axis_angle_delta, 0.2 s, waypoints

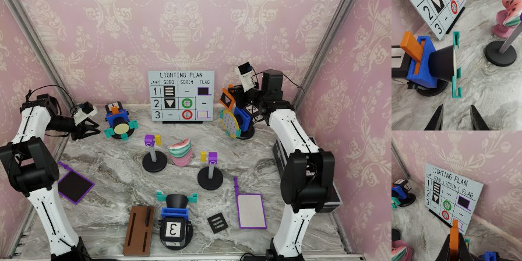R 549 -188 292, 72 60 -34, 62 -78 -5, 8. L 479 348 150, 35 -68 -64, -91 -42 -5, 32. Camera -127 -39 879, 63 -1 -77, -1 -100 1

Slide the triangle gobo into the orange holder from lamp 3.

right position: 2.0 -4.1 -1.9; rotation: -0.58 0.35 -0.73 6.7; gripper: 0.0
left position: -0.2 0.5 -2.3; rotation: -0.34 0.94 0.03 3.3; gripper: 3.2
